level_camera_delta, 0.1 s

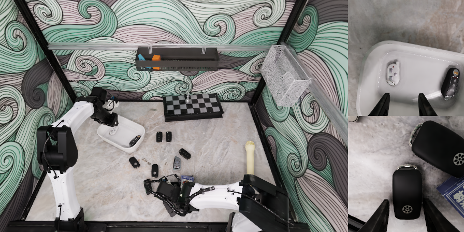R 3 868 245, -17 96 24, 81 0 59, 44. L -317 783 616, 14 94 32, 95 -3 -32, 38. Camera 887, 0 76 65, 100 0 0

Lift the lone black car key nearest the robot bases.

R501500501500501500456 L543472461499493457499
